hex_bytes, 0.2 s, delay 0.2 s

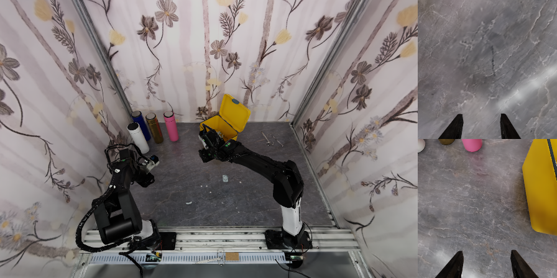R -12 741 509, -38 79 48, 84 7 54, 53. L -302 818 399, 20 94 28, 82 0 -57, 41. Camera 897, 1 77 63, 100 -1 0

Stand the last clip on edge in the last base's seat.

5C360F7C576278A8A677380080080080080080096D
